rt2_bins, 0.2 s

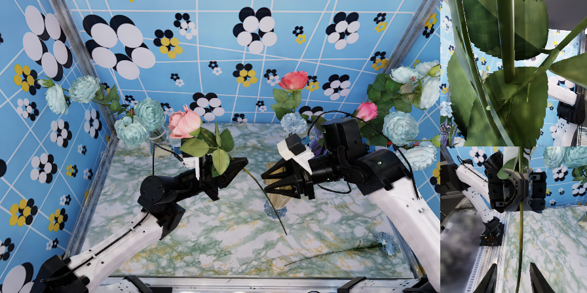R 198 -44 390, -9 94 -32, 99 4 -14, 36. L 211 21 449, 12 -87 47, -99 -7 13, 0. Camera -114 67 888, 64 0 -77, 1 -100 0

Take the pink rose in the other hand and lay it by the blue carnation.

0 128 138 124 128 128 128 154 128 128 128 128 128 128 255
